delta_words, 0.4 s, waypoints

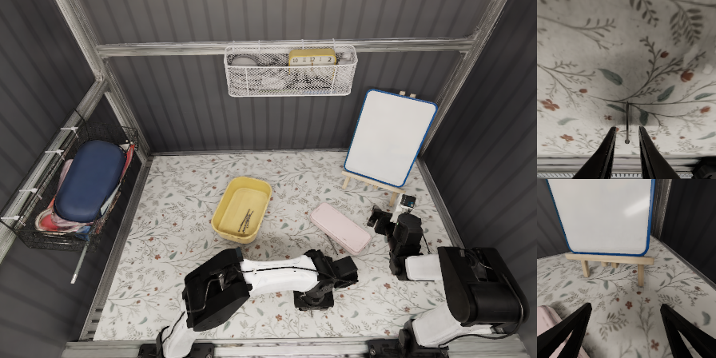R 376 800 495, 18 35 92, 96 13 -23, 90. L 102 867 232, 2 100 0, 100 -2 1, 28. Camera 890, -2 78 62, 100 2 0

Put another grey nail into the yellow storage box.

R right 0 open 1 L left 3 down 12 near 2 tipnear 1 ccw 1 tipleft 2 open 1
